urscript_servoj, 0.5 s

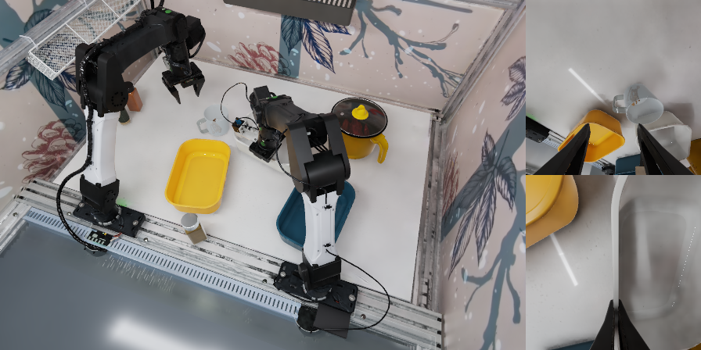R joints 38 111 81 -49 0 -38, 318 -57 65, 14 13 -98, 96 -25 11, 6. L joints -11 121 117 -87 1 -63, 395 227 153, -2 -1 -100, 79 -61 -1, 60. Camera -252 -246 842, 53 18 -83, 33 -94 0
servoj([0.6570, 1.9358, 1.4135, -0.8532, -0.0018, -0.6673]) # right
rq_move(239) # right
servoj([-0.1971, 2.1178, 2.0435, -1.5146, 0.0131, -1.0929]) # left
rq_move(93) # left

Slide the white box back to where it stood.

servoj([0.6589, 1.9306, 1.4101, -0.8471, 0.0033, -0.6642]) # right
rq_move(163) # right
